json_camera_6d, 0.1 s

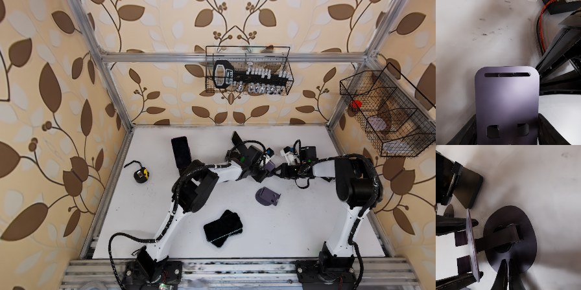R 268 129 1037, -66 12 74, 74 21 64, 0. L 210 120 1028, 59 15 80, 58 61 -54, 58. Camera 885, 0 -65 -76
{"right": {"position": [0.268, 0.129, 1.037], "rotation": [0.076, -0.970, 0.229, 0.743, 0.209, 0.636], "gripper": 0.000}, "left": {"position": [0.210, 0.120, 1.028], "rotation": [0.569, -0.777, -0.271, 0.577, 0.611, -0.542], "gripper": 0.058}}

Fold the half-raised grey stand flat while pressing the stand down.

{"right": {"position": [0.274, 0.157, 1.045], "rotation": [0.071, -0.948, 0.309, 0.778, 0.247, 0.577], "gripper": 0.000}, "left": {"position": [0.191, 0.154, 1.041], "rotation": [0.636, -0.755, -0.158, 0.584, 0.605, -0.542], "gripper": 0.017}}
